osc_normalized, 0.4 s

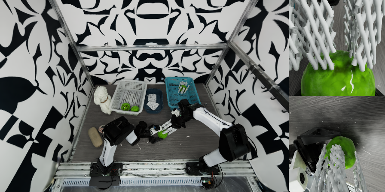R 239 -117 112, -9 57 -82, -15 -82 -55, 7. L 223 -58 23, 12 -93 -35, -99 -13 1, 70. Camera -127 63 907, 63 0 -78, -1 -100 0

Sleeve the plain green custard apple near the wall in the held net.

[-0.010, 0.035, -0.020, 0.040, -0.246, 0.358, 0.84, 0.000, 0.000, 0.000, 0.000, 0.000, 0.000, -0.29]
